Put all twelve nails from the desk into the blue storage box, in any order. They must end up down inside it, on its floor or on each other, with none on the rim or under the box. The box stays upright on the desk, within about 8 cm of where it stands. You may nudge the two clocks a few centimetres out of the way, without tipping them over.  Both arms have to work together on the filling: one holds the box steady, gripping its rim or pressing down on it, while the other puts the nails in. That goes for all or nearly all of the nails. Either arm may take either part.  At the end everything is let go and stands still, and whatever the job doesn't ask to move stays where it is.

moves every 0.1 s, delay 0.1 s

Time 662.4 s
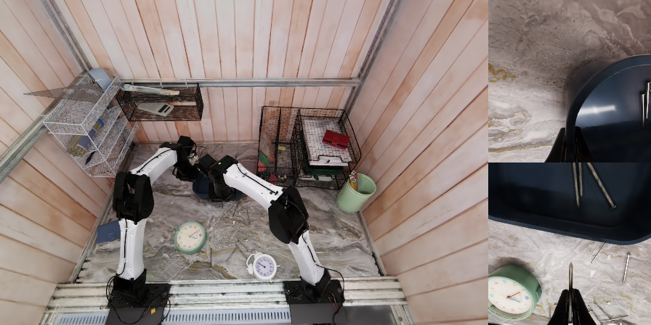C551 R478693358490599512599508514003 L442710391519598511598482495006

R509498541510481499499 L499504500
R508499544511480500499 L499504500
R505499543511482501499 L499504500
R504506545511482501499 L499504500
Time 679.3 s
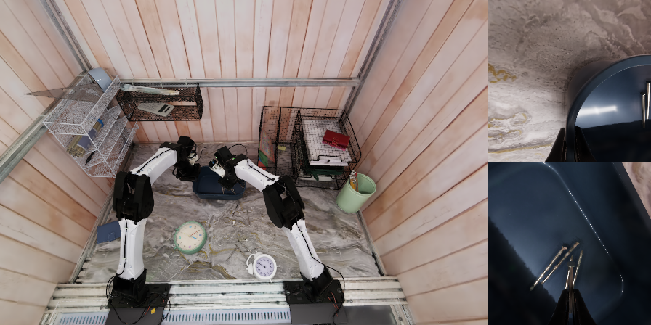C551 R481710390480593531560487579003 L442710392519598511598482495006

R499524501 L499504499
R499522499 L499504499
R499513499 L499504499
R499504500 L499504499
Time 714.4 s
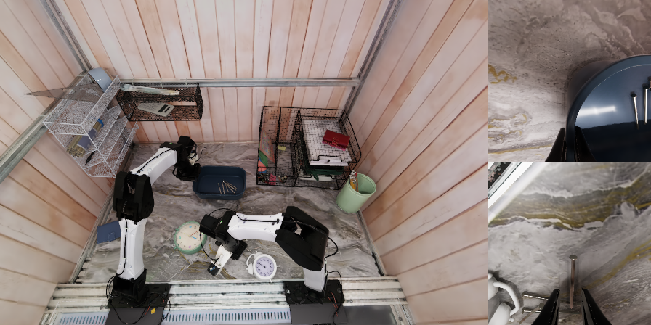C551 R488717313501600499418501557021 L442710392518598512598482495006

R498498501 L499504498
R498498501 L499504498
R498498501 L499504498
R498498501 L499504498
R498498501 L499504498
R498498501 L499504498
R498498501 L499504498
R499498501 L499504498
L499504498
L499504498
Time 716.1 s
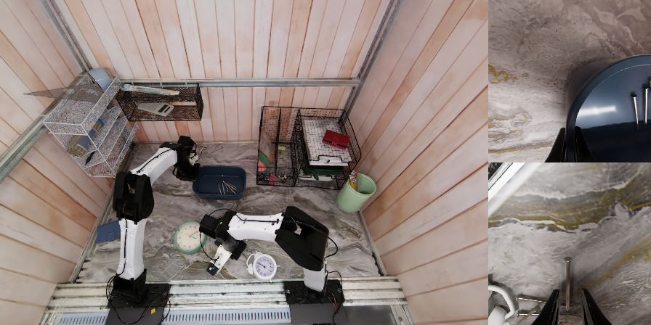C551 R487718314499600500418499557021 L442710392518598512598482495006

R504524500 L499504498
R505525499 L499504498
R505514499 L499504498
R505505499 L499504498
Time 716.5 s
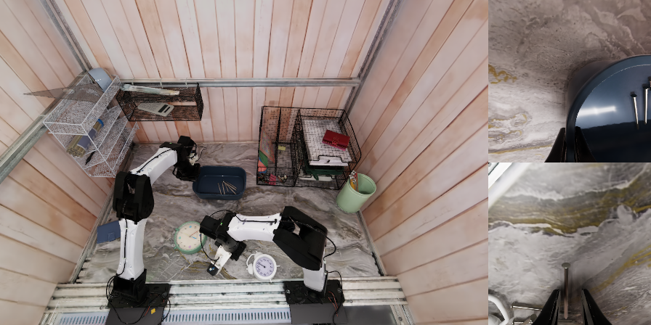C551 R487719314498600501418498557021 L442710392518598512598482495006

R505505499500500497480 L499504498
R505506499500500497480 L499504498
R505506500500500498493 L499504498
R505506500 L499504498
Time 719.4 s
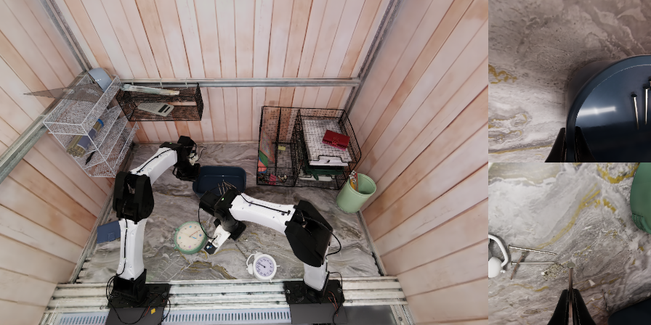C551 R487702327497600503422496563003 L442710392518598512598482495006

R490489540505513510499 L499504498
R490492544504514511499 L499504498
R489495544503514512499 L499504498
R488497543502514512499 L499504498
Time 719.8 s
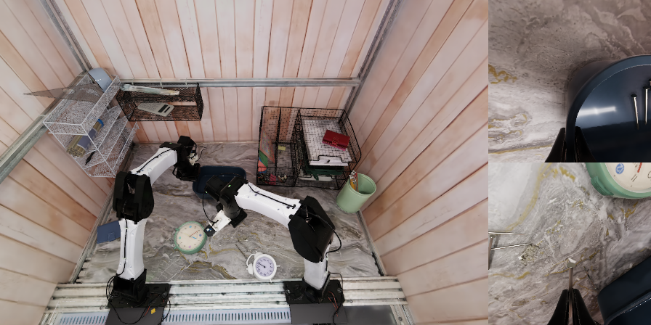C551 R486697340489599510431486571003 L442710392518598512598482495006

R487498543502514513499 L499504498
R485498544502514514499 L499504498
R485499544502513515499 L499504498
R484500545501513515499 L499504498
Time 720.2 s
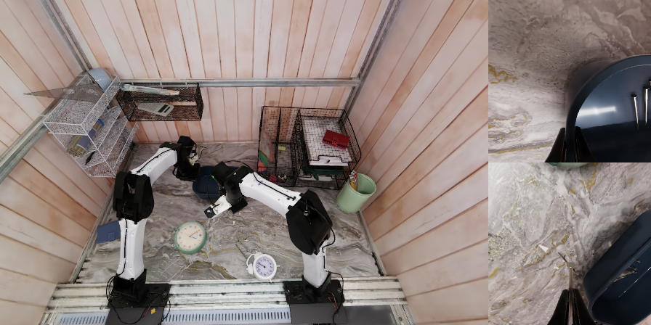C551 R486695353482597515444477580003 L442710392518598512598482495006

R484501547501513516499 L499504498
R483501546501513516499 L499504498
R483504546501513517499 L499504498
R482506546501513517499 L499504498
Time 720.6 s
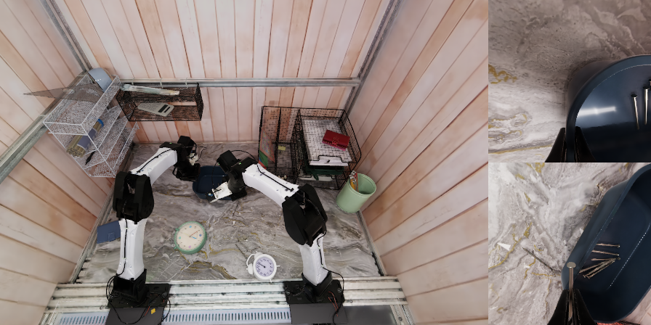C551 R485695367473594519458471586003 L442710392518598512598482495006

R481507546501513517499 L499504498
R480515543501511515499 L499504498
R479522539501509514499 L499504498
R480525535500506512499 L499504498
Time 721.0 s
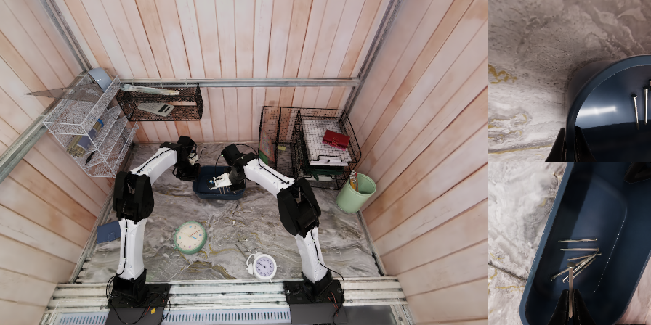C551 R482699380466591524472466590003 L442710392518598512598482495006

R482521527500505510499 L499504498
R483517521501503509499 L499504498
R484515514502502508499 L499504498
R485515512502501507499 L499504498
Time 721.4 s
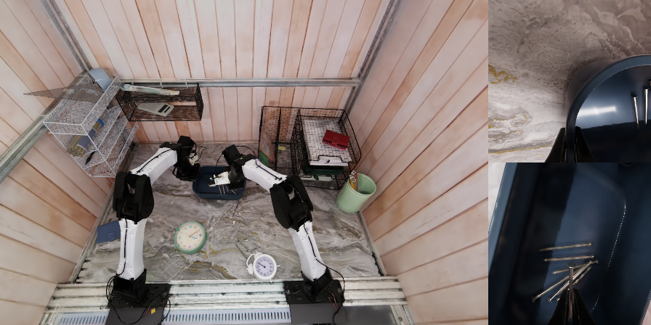C551 R480707387463590524478466591003 L442710392518598512598482495006

R486516510501501506499 L499504498
R488518508500501505499 L499504498
R489516506500501505499 L499504498
R489514506501501505499 L499504498
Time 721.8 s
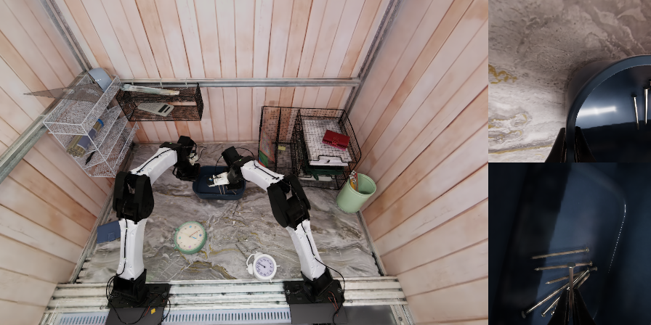C551 R479710389462589525479465591003 L442710392518598512598482495006

R490513506501501505499 L499504498
R491515505500501504499 L499504498
R492517504499501504499 L499504498
R493516502499501503499 L499504498
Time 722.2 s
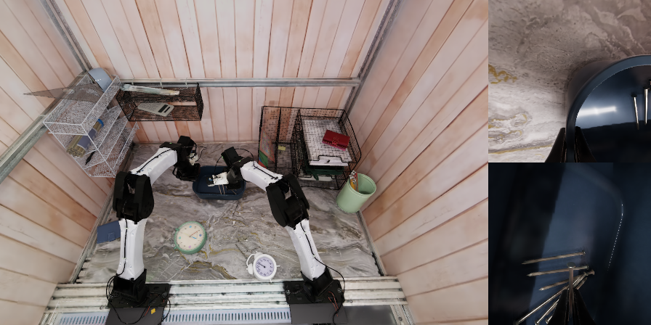C551 R478712390461588527479463591003 L442710392518598512598482495006

R493511502499501504499 L499504498
R494508502499501504499 L499504498
R494508502499501504499 L499504498
R494508502499500504499 L499504498
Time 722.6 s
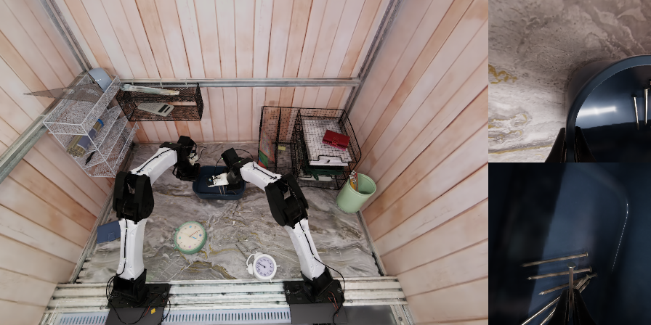C551 R477713390461588527480464591003 L442710392518598512598482495006

R495508501499500503499 L499504498
R497507500 L499504498
R498504499 L499504498
R500502499 L499504498
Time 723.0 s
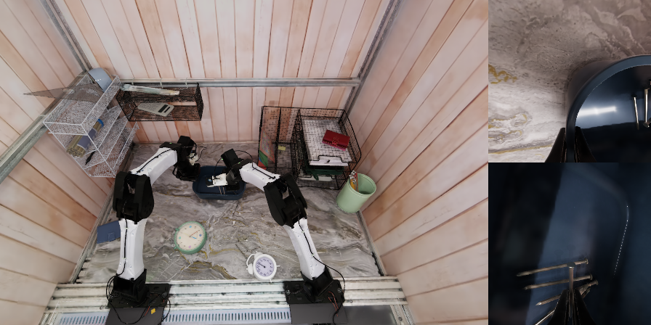C551 R476715391459587526481464591003 L442710392518598512598482495006

L499504498
L499504498
L499504498
L499504498
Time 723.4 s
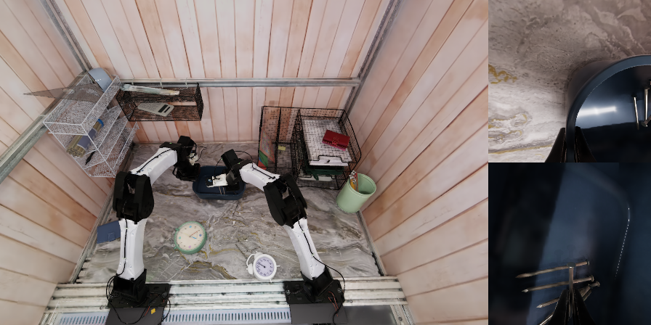C551 R476715391458587526481464591003 L442710392518598512598482495006

R500498499500500500519 L499504498
R500497499500500500519 L499504498
R505478497500500499515 L499504498
R509458495 L499504498
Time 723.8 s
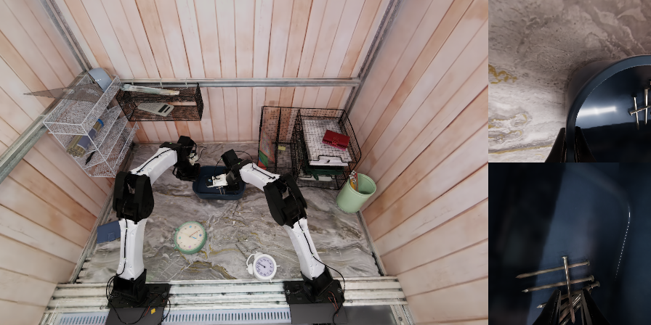C551 R476715390458587526481464591020 L442710392518598512598482495006

R515436489 L499504498
R519413487503500502500 L499504498
R515420492505500503500 L499504498
R518436486505499503500 L499504498
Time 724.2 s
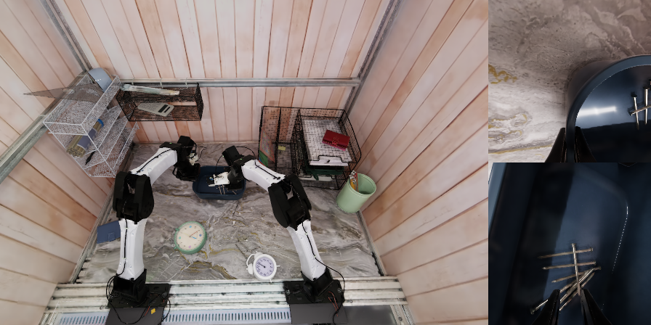C551 R480705387460589523481468593021 L442710392518598512598482495006

R522458477503499501500 L499504498
R529472466 L499504498
R523475474 L499504498
R522477476503498501500 L500504498
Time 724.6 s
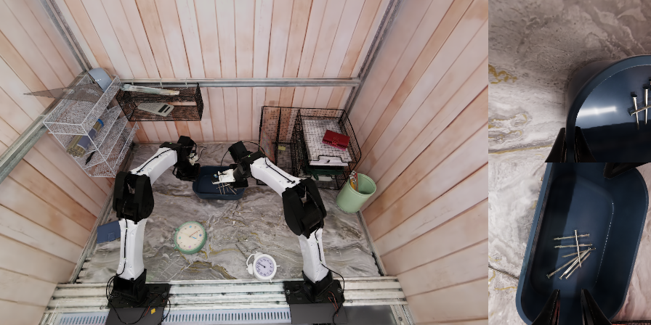C551 R486695380460588524482467593021 L442710392518598512598482495006

R523484475504498502500 L499504498
R529492467503498501500 L499504498
R521488477505499502500 L499504498
R517485480507498503500 L500504498
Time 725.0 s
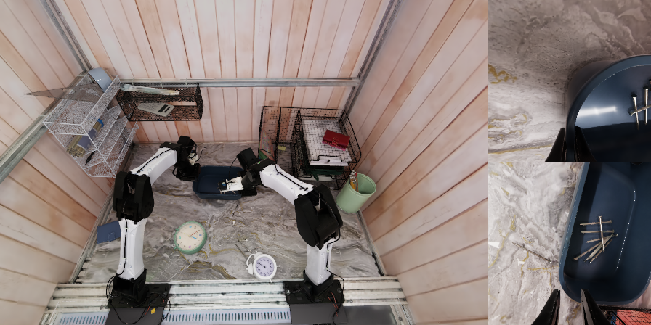C551 R495696370461590521481470593021 L442710392518598512598482495006

R516487479507498503500 L499504498
R521492471506498502500 L499504498
R516490479506499502500 L499504498
R514490478502497501500 L499504498
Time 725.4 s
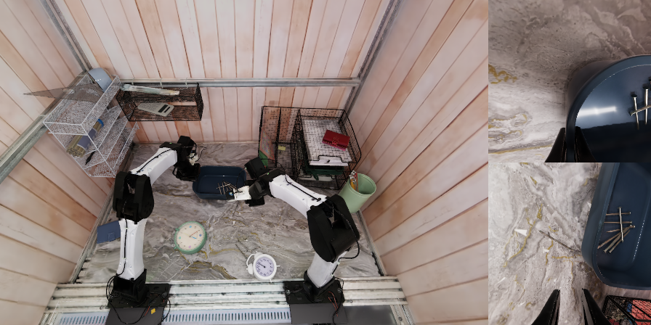C551 R502697360461589522481469593021 L442710392518598512598482495006

R513493475499496500500 L499503498
R517498466495495498500 L499504498
R514497471495495498500 L500504498
R512497468493494498500 L500504498
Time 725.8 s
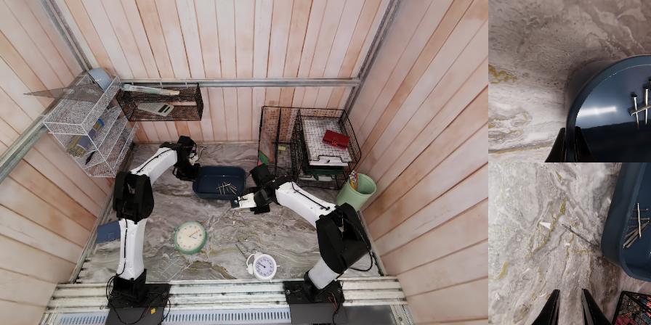C551 R506699352461590518479472594021 L442710392518598512598482495006

R512499463490494497500 L499504498
R514502454487493496500 L499504498
R514503449485492495500 L500504498
R513503447485491495500 L499504498
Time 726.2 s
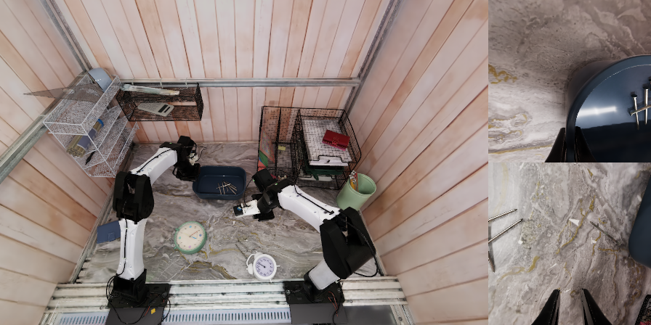C551 R509701343464593507475483595021 L442710392518598512598482495006

R511504445484491495500 L499504498
R510508446485491496500 L500504498
R509511451487492497500 L500504498
R508511458489493497500 L499504498
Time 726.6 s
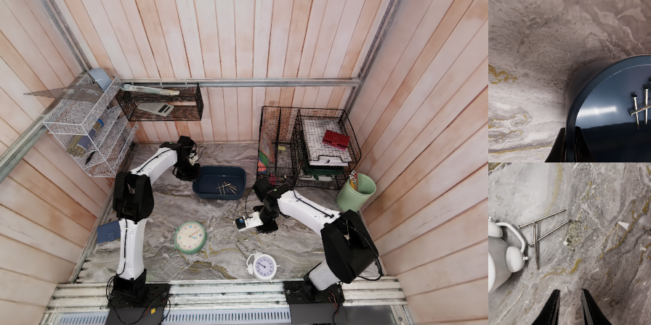C551 R512705329469595490468499595021 L442710392518598512598482495006

R505508466491494498500 L499504498
R502507478495496500500 L500504498
R501508486497497501500 L499504498
R499509492 L499504498
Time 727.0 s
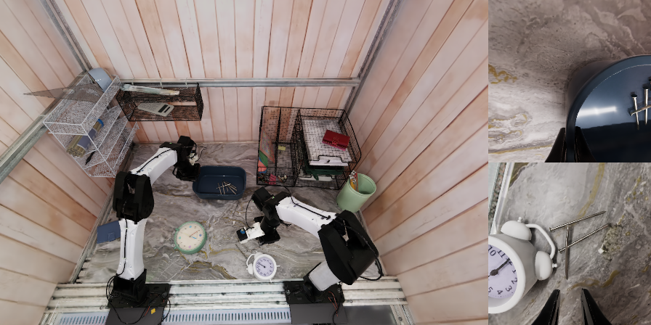C551 R514710320472594481465508593021 L442710392518598512598482495006

R497507496 L499504498
R497507497 L499504498
R498507496 L500504498
R498507496 L500504498
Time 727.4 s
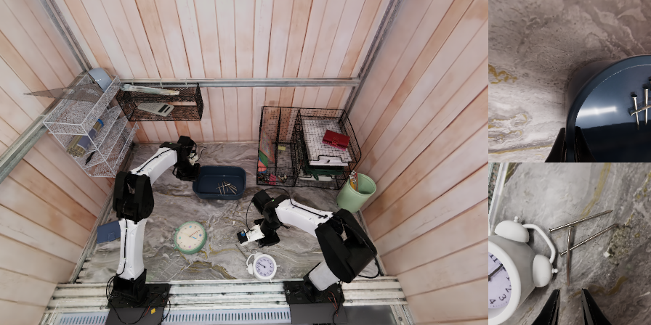C551 R514714320471594481464508593021 L442710392518598512598482495006

R498507496 L499504498
R499505496 L499504498
R499501496 L499504498
R499499495 L500504498
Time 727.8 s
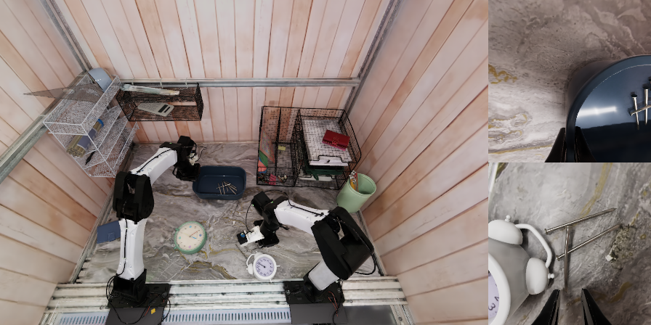C551 R513716320471594481464508593021 L442710392518598512598482495006

R500498495 L500504498
R500498494 L499504498
R500498494 L499504498
R501498494 L499504498
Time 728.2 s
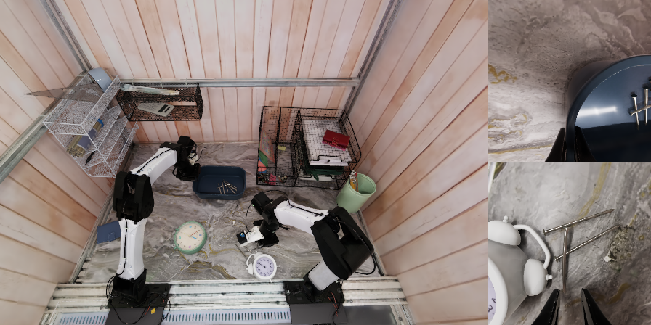C551 R513716320471594481464507593021 L442710392518598512598482495006

R502498495 L499504498
R502498496 L500504498
R501498497 L499504498
R501498499 L499504498
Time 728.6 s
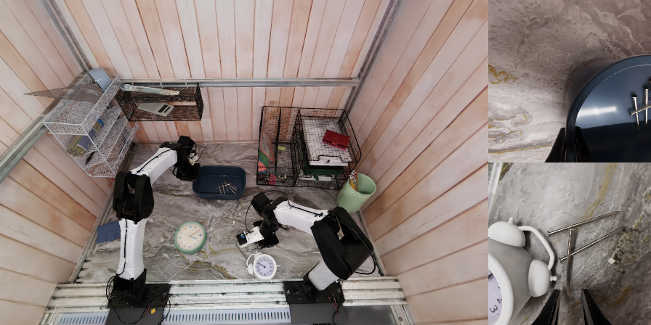C551 R513716319471594480463509593021 L442710392518598512598482495006

L499504498
L500504498
R500499502 L499504498
R499499502 L499504498
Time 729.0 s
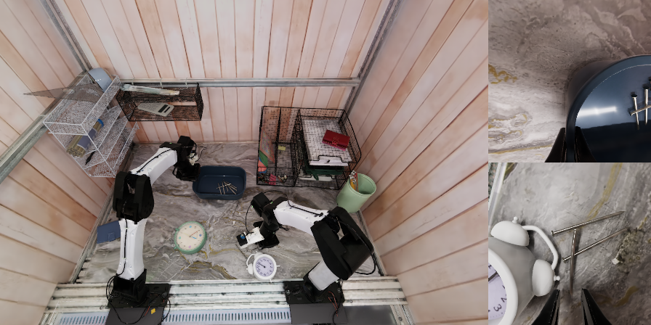C551 R513716318472594479462509592021 L442710392518598512598482495006

L500504498
L499504498
L499504498
L500504498
L500504498
R498505501 L500504498
R497510500 L500504498
R497514500 L499504498
R498517499 L499504498
R498518500 L500504498
R498518500 L499504498
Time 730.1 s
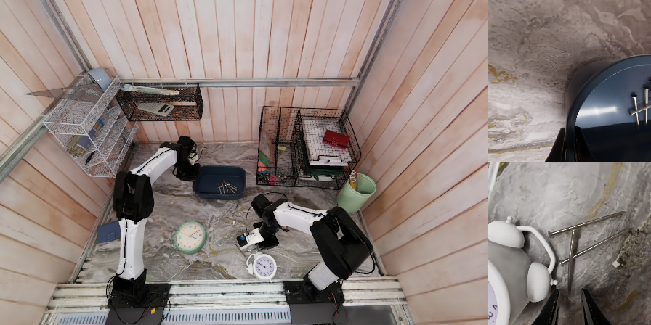C551 R513718319471593480462507592021 L442710392518598512598482495006

R499519500 L500504498
R500522499 L500504498
R502514498499500497500 L499504498
R503507497499500496500 L500504498
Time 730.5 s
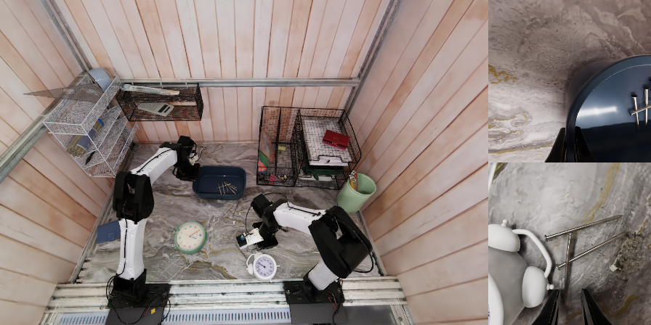C551 R512719319468593481462506592021 L442710392518598512598482495006

R504507497498500496480 L500504498
R503507498499500496480 L500504498
R503507498499500496493 L499504498
R504508498499501496500 L499504498
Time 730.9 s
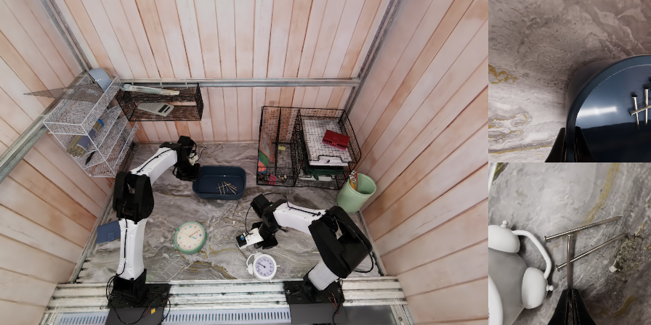C551 R512719319468593481462506592002 L442710392518598512598482495006

R504508499499501496500 L499504498
R504507499499501496500 L500504498
R504498499499501496499 L500504498
R504489499499500496499 L499504498
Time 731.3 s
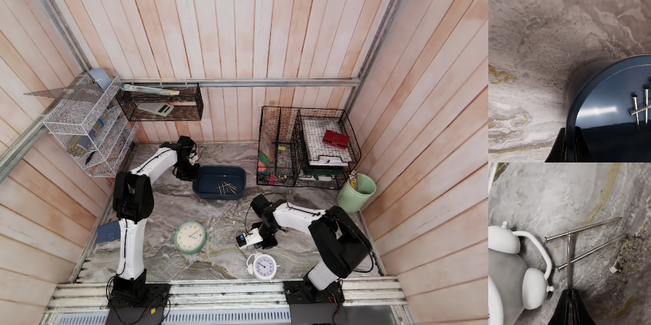C551 R511719319468593480462506592002 L442710392518598512598482495006

R502477502499500496499 L500504498
R498465507 L500504498
R493459514 L500504498
R492459517 L500504498
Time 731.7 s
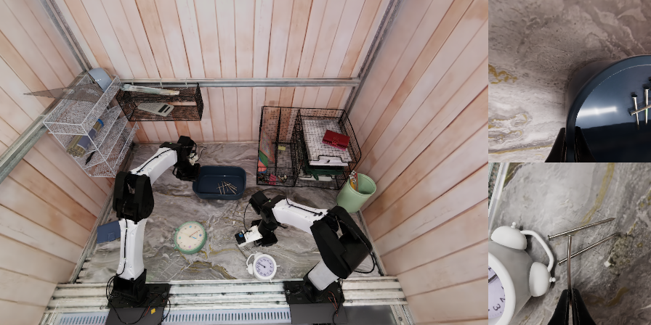C551 R511713320471593479462508592002 L442710392518598512598482495006

R496473510 L500504498
R501487503 L500504498
R506498496497500497499 L500504498
R505500497498500497499 L500504498
